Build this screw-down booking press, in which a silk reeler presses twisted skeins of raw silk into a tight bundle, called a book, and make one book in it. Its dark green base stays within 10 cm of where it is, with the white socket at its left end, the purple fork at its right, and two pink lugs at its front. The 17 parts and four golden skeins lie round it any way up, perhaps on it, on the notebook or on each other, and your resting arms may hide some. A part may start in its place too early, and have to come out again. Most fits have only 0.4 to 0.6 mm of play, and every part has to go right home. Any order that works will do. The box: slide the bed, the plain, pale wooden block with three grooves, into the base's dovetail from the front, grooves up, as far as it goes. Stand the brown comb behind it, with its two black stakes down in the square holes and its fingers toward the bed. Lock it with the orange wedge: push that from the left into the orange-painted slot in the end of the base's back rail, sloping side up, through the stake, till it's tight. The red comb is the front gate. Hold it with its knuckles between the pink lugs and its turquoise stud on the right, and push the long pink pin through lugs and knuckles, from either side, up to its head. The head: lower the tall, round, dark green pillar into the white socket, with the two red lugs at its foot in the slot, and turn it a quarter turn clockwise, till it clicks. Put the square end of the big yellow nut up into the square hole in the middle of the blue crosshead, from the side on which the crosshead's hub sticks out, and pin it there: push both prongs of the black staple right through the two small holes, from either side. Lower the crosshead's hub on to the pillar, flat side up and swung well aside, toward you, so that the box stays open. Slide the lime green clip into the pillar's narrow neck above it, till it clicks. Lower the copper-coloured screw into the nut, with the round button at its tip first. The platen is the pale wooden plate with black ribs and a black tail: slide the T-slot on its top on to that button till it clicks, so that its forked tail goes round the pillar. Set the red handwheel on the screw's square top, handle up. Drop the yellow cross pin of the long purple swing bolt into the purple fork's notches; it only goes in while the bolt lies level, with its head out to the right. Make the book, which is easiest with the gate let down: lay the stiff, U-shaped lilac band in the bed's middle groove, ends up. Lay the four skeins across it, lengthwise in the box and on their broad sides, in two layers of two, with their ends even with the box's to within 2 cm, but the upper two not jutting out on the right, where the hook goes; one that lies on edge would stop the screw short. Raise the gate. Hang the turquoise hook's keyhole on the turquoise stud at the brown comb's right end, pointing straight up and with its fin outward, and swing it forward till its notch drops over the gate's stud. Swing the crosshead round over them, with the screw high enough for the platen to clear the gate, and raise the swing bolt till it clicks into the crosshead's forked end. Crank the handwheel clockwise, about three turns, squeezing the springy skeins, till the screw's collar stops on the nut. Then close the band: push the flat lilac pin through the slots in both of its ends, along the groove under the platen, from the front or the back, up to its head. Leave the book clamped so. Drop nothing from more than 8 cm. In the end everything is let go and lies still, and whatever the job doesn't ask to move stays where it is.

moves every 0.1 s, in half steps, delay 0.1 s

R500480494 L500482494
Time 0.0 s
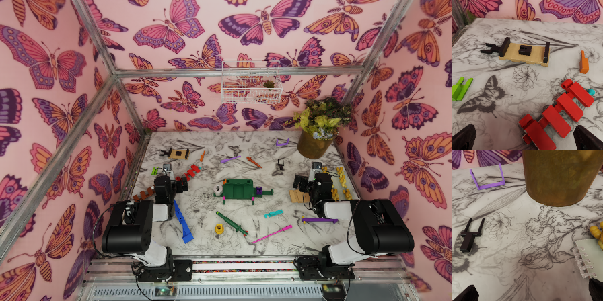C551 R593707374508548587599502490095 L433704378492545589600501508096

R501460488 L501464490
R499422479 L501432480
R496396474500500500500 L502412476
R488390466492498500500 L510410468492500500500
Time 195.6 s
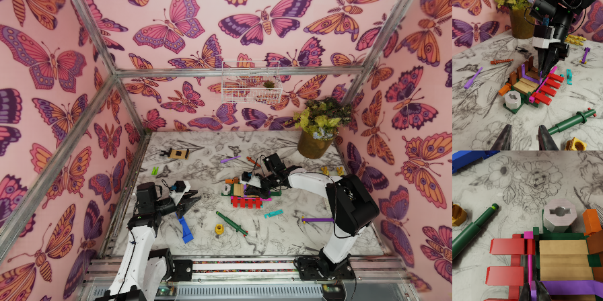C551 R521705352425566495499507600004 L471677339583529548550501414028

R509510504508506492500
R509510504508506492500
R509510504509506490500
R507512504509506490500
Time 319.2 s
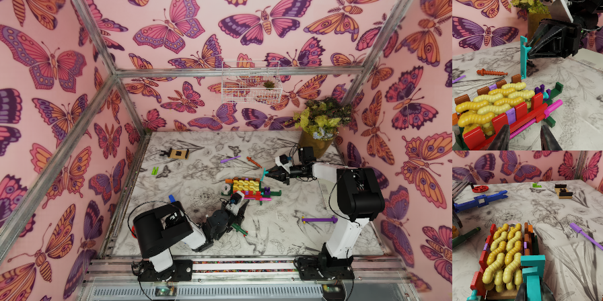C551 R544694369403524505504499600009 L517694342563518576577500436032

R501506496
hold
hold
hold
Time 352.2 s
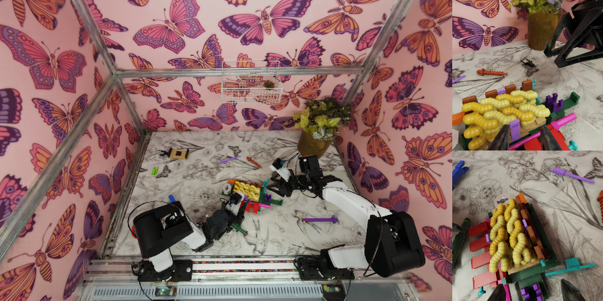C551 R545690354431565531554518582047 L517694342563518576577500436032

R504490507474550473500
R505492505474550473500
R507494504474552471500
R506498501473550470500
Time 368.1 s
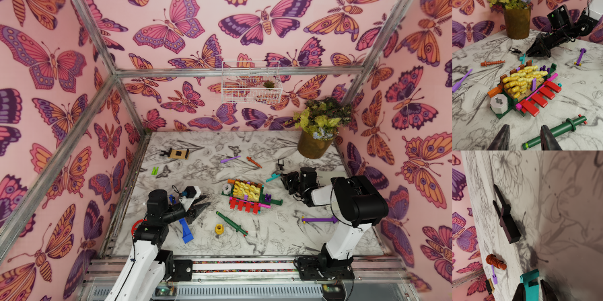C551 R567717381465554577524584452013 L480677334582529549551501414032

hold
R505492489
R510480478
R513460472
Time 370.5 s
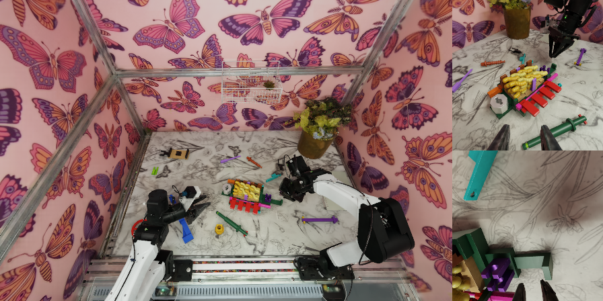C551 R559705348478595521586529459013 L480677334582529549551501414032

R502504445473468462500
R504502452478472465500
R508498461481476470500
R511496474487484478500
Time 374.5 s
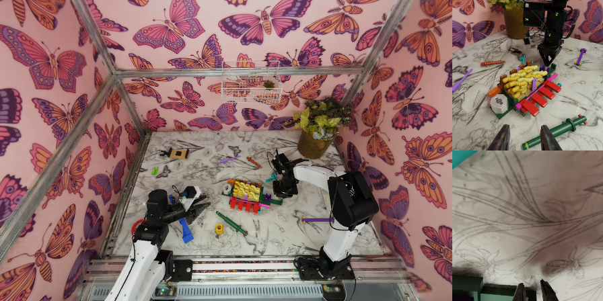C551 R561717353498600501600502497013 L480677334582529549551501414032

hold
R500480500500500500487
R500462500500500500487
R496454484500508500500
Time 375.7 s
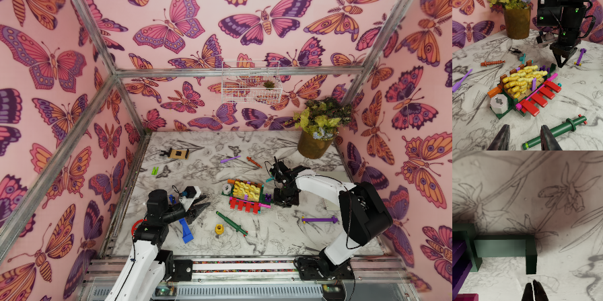C551 R559714339499600499598501480000 L480677334582529549551501414032

R497534514505508503500
R501528519503504503500
R506520518501500502500
R507512520502496500500
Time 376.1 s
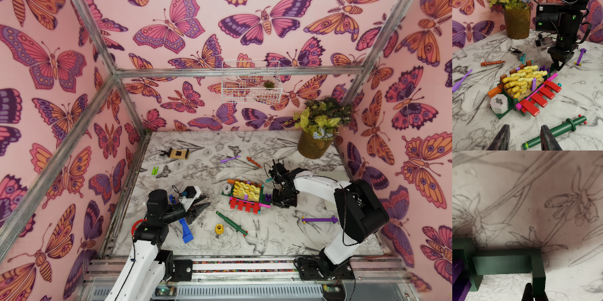C551 R558718340498600500598502478000 L480677334582529549551501414032

R507506529504494501500
R505502536508490502500
R506500543510490502500
R505500547510488502500
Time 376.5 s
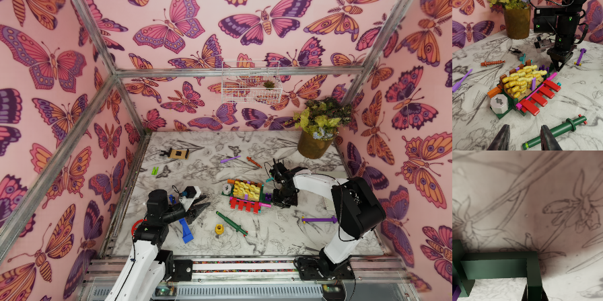C551 R559718341498600497598501482000 L480677334582529549551501414032

R504500549510488501500
R504500549512488501500
R502500548512488501500
R502500548514488502500
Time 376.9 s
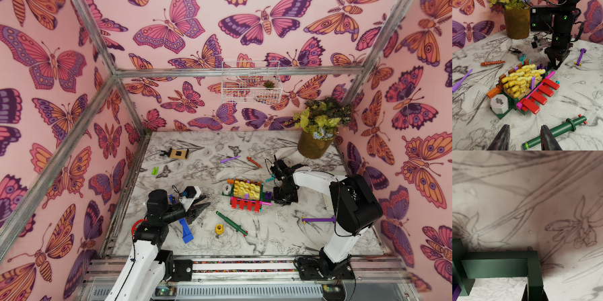C551 R560718344498600495599501488000 L480677334582529549551501414032

R502500550514488502500
R500500548514492502500
R500500549514492502500
R500500549514492502500
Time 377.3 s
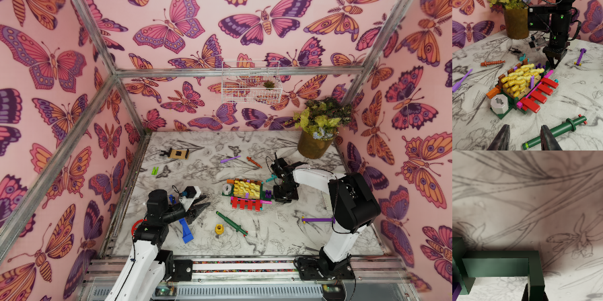C551 R561718346499600495600501493000 L480677334582529549551501414032

R500500548514492503500
R500500541514496503500
R499500537514498503500
R497502534514500503500
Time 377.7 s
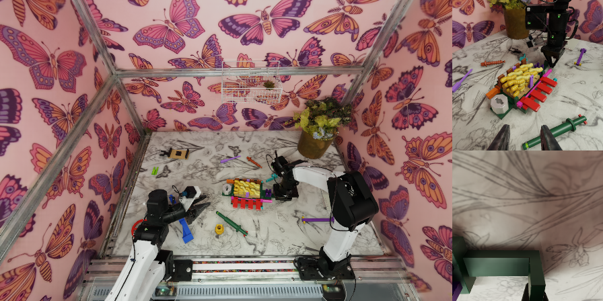C551 R561718348499600495600501497000 L480677334582529549551501414032

R498502532514500503500
R496502532514502503500
R496502532514502503500
R495502526512500501500
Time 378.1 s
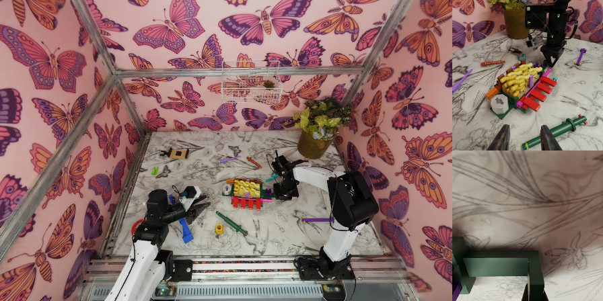C551 R562718349498600496600502497000 L480677334582529549551501414032

R495500519508500500500
R495500511
R497500505
hold
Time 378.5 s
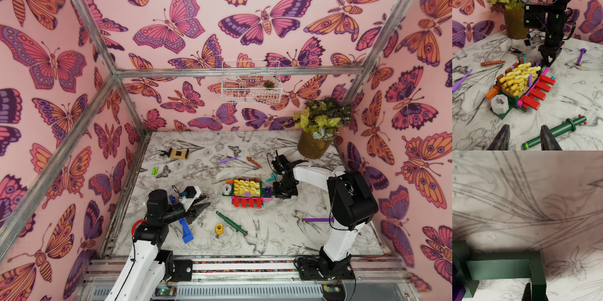C551 R561719352498600501600502497000 L480677334582529549551501414032

hold
R499498498
hold
hold
R499498496
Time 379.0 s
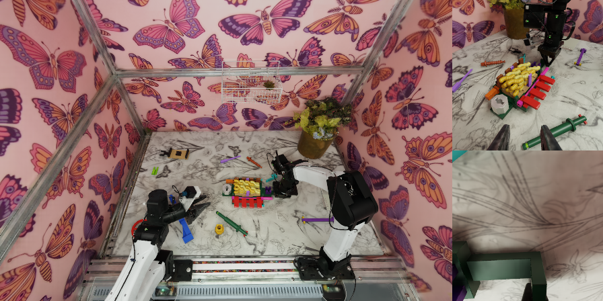C551 R561719353498600501600502497000 L480677334582529549551501414032

R499498496
R501498496
R501498496
R501498496
R500500494
R501500494
R501500494
R501500494
R501500494
R500482492498500501519
R501462488498500500519
R502436500502506500514
R504416509502512500500
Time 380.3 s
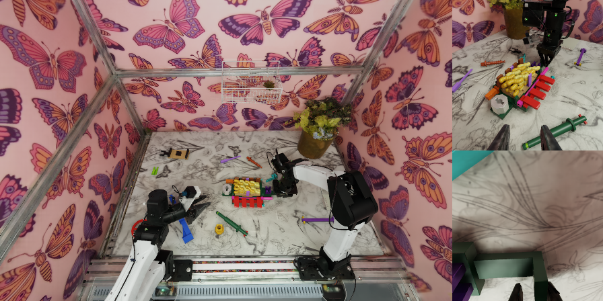C551 R561717354498600503600503497018 L480677334582529549551501414032

R508408533506524500500
R510412550506534500500
R515432545502534499500
R521458532497532497500
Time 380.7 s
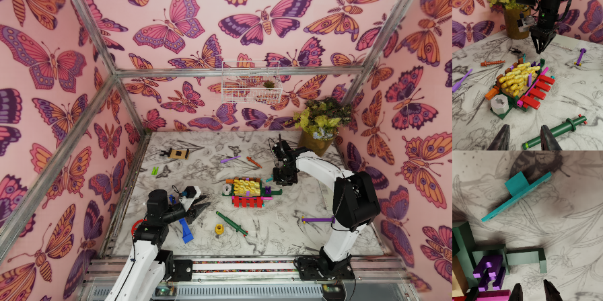C551 R559702364495599512599506488018 L480677334582529549551501414032

R520492501489522495500
R517510482485514494500
R513512474487508495500
R510510478489506495500
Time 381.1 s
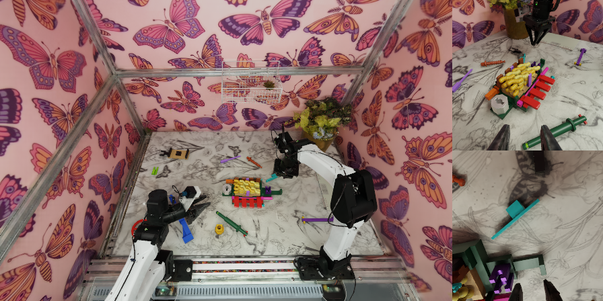C551 R560698369497599514597506478018 L480677334582529549551501414032

R509508482491504496500
R508508484491502496500
R508508485492502498500
R504506491
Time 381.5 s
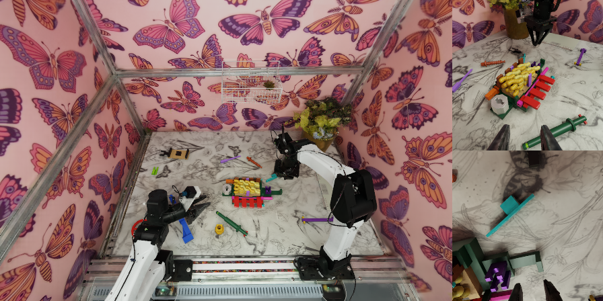C551 R561698367498599510597504476018 L480677334582529549551501414032

R503504495
R501502496
hold
hold
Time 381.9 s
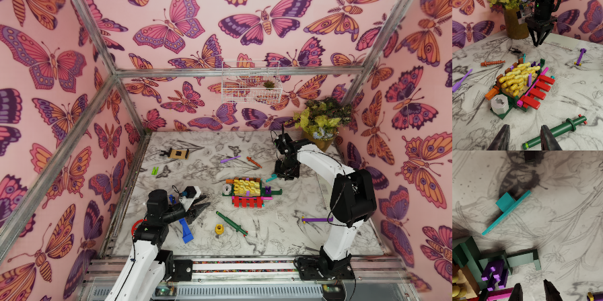C551 R561698366499600510597504476018 L480677334582529549551501414032

hold
R498506508498492500516
R496510515496482499516
R493514529492468498509
R488512540492456500500
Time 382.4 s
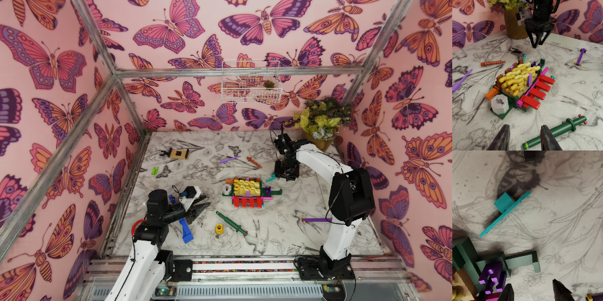C551 R562700367499600507598502478033 L480677334582529549551501414032

R486510546489448501500
R485512544487442501500
R486512540485440500500
R486514531485442500500
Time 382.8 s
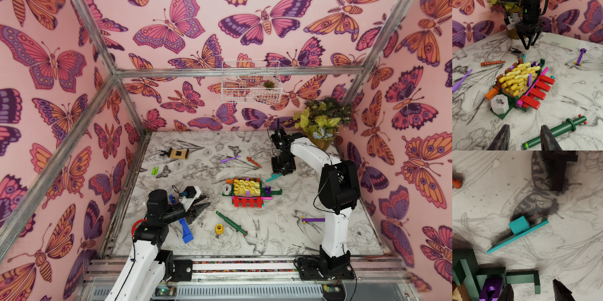C551 R560703376500600503600500499034 L480677334582529549551501414032

R489508518487454501500
R491506512489458501500
R491502510489464503500
R490502514491466504500
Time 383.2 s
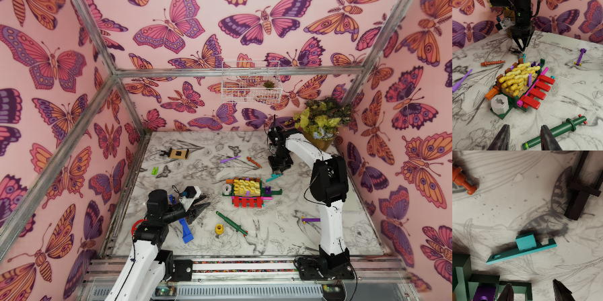C551 R560705381501600498598500520034 L480677334582529549551501414032

R491504512491470504500
R493504502491476502500
R493504502493478502500
R492502506493478502500
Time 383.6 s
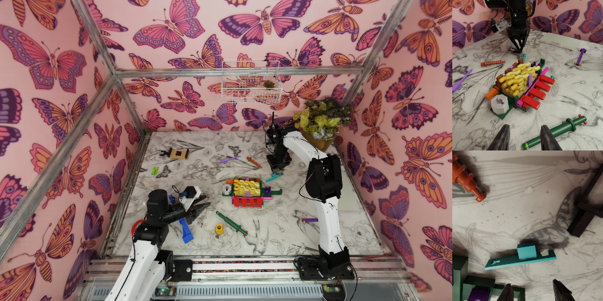C551 R559706384501600495595500531034 L480677334582529549551501414032

R491504510493476502500
R492504508493482502500
R495502497493486502500
R496500493495490503500
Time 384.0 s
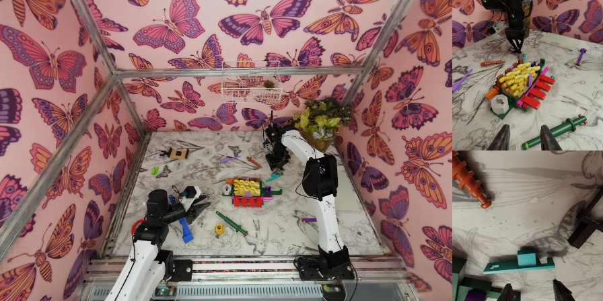C551 R559707386502600493592501539034 L480677334582529549551501414032

R496496493497492503500
R495496495497494503500
R495496495497496503500
R495496497
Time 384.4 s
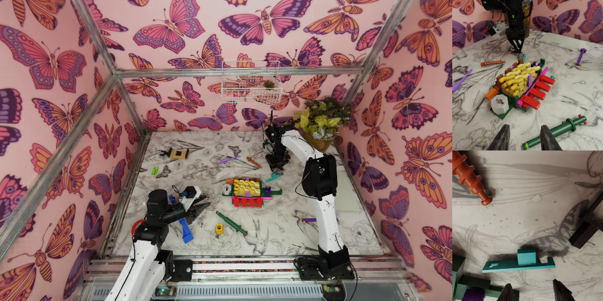C551 R559707385502600492591501540034 L480677334582529549551501414032

R496498499
R496498501
hold
hold
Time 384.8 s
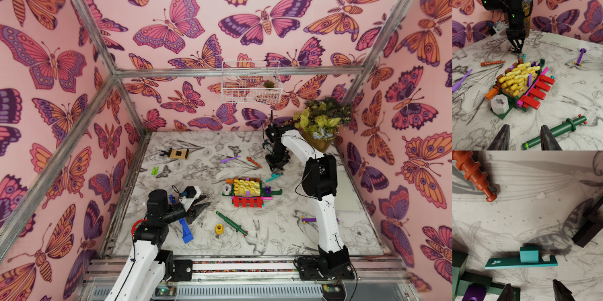C551 R559707385501600491591503541034 L480677334582529549551501414032

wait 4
R500514500
R499526498
R499540496
R500548494
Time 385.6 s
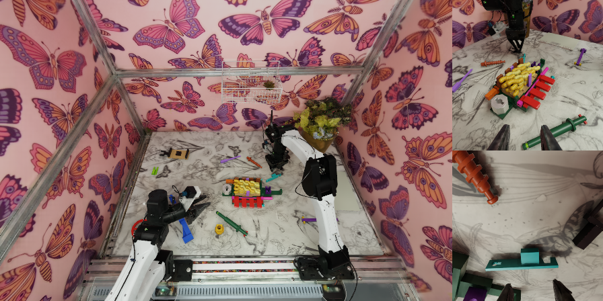C551 R559709385501600491591503541034 L480677334582529549551501414032

R499534498
R497528503
R497526503
R498528500
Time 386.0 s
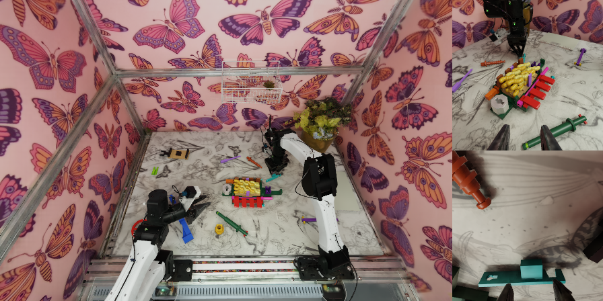C551 R559713384501600490591503541034 L480677334582529549551501414032

R500522498
R500522498
R500520498
R500524498
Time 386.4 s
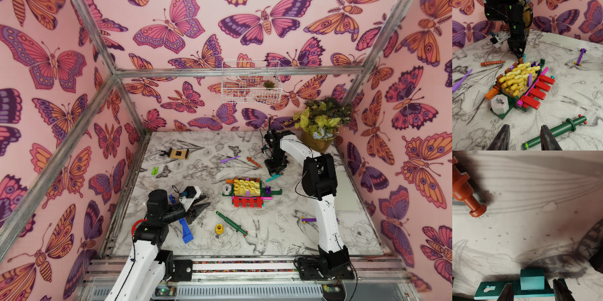C551 R559716384501600491591503541034 L480677334582529549551501414032

R501526496
R500522498
R501518496
R500512498
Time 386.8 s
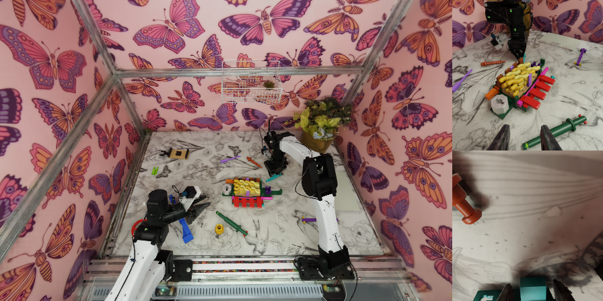C551 R558718384501600491591503541034 L480677334582529549551501414032

R501512496
R501512494
R501512494
R501510494
